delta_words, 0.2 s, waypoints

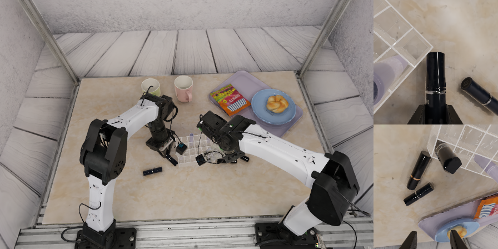R 144 735 358, 19 92 34, -43 -24 87, 34. L -91 820 378, 16 94 -31, -59 -16 -79, 19. Camera 873, -1 85 53, 100 1 0

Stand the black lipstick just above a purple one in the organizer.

R right 35 near 1 tipnear 1 cw 10 tipleft 21 open 1 L right 11 up 44 near 24 tipaway 12 cw 7 tipleft 19 close 12
